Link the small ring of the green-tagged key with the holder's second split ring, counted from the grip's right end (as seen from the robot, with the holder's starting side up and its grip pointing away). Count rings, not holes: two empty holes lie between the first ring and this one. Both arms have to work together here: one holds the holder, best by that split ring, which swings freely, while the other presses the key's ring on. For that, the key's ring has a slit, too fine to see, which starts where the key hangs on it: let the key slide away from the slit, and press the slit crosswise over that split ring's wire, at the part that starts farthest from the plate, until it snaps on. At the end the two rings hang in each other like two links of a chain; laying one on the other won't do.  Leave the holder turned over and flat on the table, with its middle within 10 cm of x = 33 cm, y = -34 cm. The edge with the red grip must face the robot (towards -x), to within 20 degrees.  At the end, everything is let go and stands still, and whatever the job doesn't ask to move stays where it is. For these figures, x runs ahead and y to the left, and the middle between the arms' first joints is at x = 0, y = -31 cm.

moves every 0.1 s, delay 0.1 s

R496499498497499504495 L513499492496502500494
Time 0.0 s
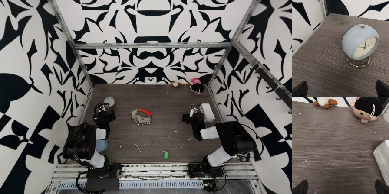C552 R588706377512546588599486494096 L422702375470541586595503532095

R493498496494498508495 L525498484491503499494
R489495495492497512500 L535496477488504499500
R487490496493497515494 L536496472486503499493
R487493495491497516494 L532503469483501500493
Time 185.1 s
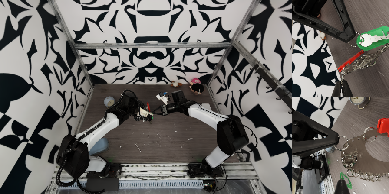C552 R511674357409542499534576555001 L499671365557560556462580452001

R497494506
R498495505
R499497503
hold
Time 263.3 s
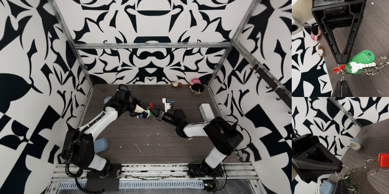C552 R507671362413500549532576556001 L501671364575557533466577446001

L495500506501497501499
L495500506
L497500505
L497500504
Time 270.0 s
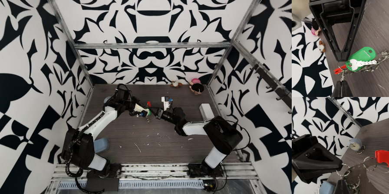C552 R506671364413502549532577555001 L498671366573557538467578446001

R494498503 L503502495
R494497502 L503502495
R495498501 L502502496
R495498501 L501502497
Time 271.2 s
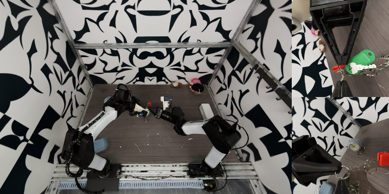C552 R505671365413502549533577555001 L498671366573557538467578446001

R497497499 L503501495
R497497499 L503501495
R497497500 L504501495
R497498500 L505502494
R497498500 L506502493
R496498501 L507502493499503499499
R496497501 L508501492499503499499
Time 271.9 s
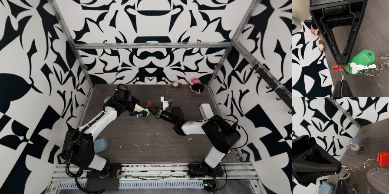C552 R505672365413502549533577555001 L498671366572558538467577446001

R497496502 L509500492499503499499
R497495501 L510499491499503498499
R497495501 L510499491499504498499
R498495501 L510499491499504498499
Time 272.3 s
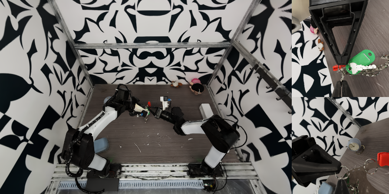C552 R504672366413502549533577555001 L498672367571558539467577445001

R498495501 L510499491500504498499
R498495500 L510499491500504498499
R498495500 L510499491500504498499
R498494500 L510498491499504498499
R498494500 L510498491499504498499
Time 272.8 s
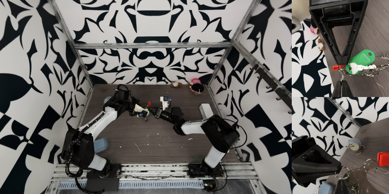C552 R504672366413502549533577555001 L498672367571558539467577445001

R498494500 L510498491499504498499
R498494500 L510498491499504498499
R498494500 L510498490499505498499
R498494500 L510498491499505498499
R498495500 L510498491499505498499
R498494500 L510498490499505498499
R498495500 L510498491499505498499
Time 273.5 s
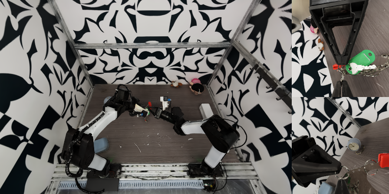C552 R504672366413502549533577555001 L498672367571558539467577445001

R498494500 L510498491499505498499
R498494500 L510498490499505498499
R499495499 L509498491499505498499
R500495498 L508498492499505498499
R502495497 L507498492499505498499
R503496496 L506498493499505498499
R504497495 L506497494499505498499
R505497494 L505497494499505498499
R506497494 L505497494500505498499
R507497493 L505498494499505499499
R508497493 L505498495500504499499
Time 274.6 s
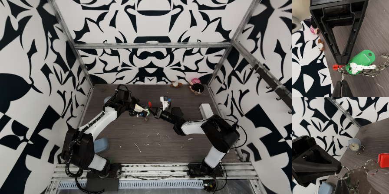C552 R504672366413502549533577555001 L498672367572558539467577445001

R508497493 L504498495499504499499
R509498493 L504498496500504499499
R509498493 L504498496500503499499
R509497494 L503497498
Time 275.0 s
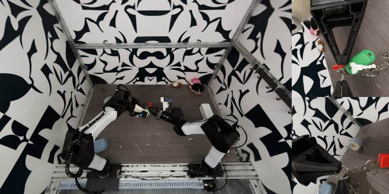C552 R505672365413501549532577555001 L498672366573558537467577446001

R508497495 L503497499
R507498495 L502498499
R507498495 L502498500
R507498495 L502498500
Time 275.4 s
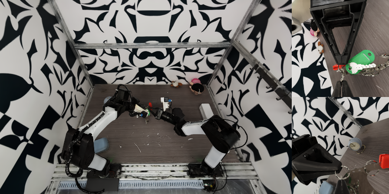C552 R505672364413501549532577556001 L499672365573558536466577446001

R505498496 L501498501
R503498498 L499498503
R502499499 L498499504
L498500504
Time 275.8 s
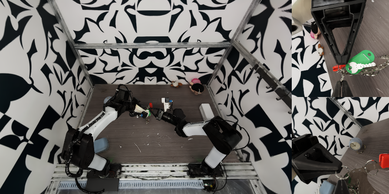C552 R506671363413500549532577556001 L500671364575557534466577446001

L497500504
L497500504
L497500504
L497500504
L497500504
L497500504
L497500504
L497500504
L498500504
L498500504
L498500504
L498500503
L498500503
L498500503
L498500503
L498500503
L499500502
L499500502
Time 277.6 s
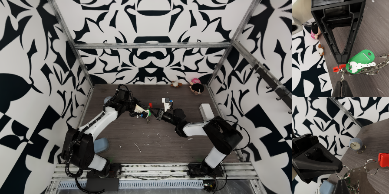C552 R507671363413500549531577556001 L500671364575557534466577446001

hold
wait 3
R501500499
R502501498
R502501498
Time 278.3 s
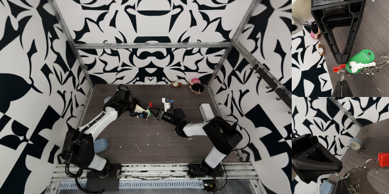C552 R507671363413500549531577556001 L500671364574557535466577446001

R502501498
hold
hold
hold
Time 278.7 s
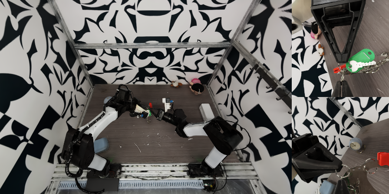C552 R507671363413500549531577556001 L500671364574557535466577447001

hold
L502499498
L502499497
L502499497
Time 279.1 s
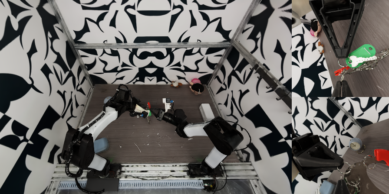C552 R508671362413500549531576556001 L499671365573558537466577446001

L502499497
L502499497
L502499497
L502499497
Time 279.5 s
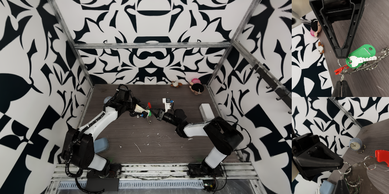C552 R508671362413500549531576556001 L499671365573558536466577446001

L502500498
L501500498
hold
hold
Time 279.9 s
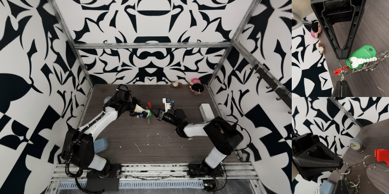C552 R508671362413500549531576556001 L500671365574557536466577447001

hold
hold
hold
hold
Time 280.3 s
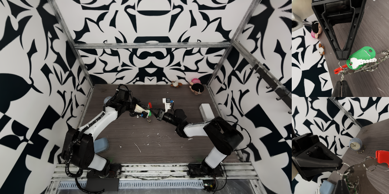C552 R508671362413500549531576556001 L500671365574557535466577447001

hold
hold
hold
hold
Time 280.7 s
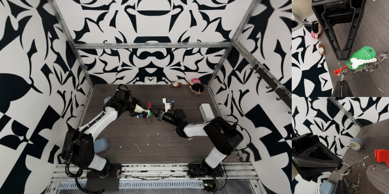C552 R508671362413500549531576556001 L500671365574557535466577447001

hold
hold
hold
hold
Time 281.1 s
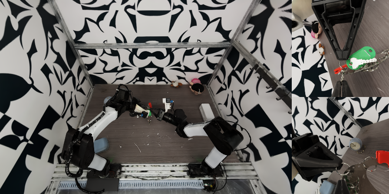C552 R508671362413500549531576556001 L500671365574557535466577447001

hold
hold
hold
hold
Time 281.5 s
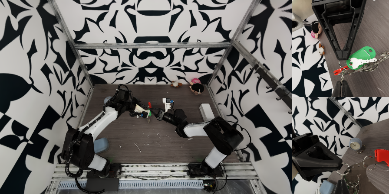C552 R508671362413500549531576556001 L500671365574557535466577447001

hold
hold
hold
hold
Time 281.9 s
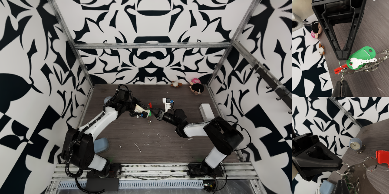C552 R508671362413500549531576556001 L500671365574557535466577447001

hold
hold
hold
hold
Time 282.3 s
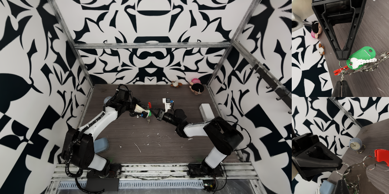C552 R508671362413500549531576556001 L500671365574557535466577447001

hold
hold
hold
hold
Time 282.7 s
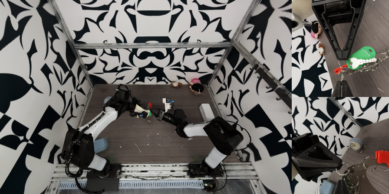C552 R508671362413500549532577556001 L500671365574557535466577447001

hold
hold
hold
hold
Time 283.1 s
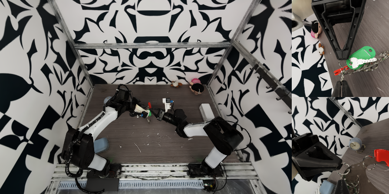C552 R508671362413500549532577556001 L500671365574557535466577446001

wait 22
R502500499
R504500498
R506500496 L500500500500498500499
R508500495 L500500499501496500499
R510501494 L499499499502491500499
R512500493 L499497500504488500499
R510497494 L500493501506487500500
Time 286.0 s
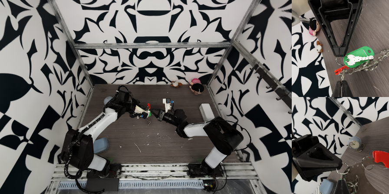C552 R508673362412502548532577555001 L499673364572558538467576444001

R508493495 L500491503506487500499
R507492497 L500491505506488499499
R507493497 L500491506506489499499
R507493497 L500491507505492499499
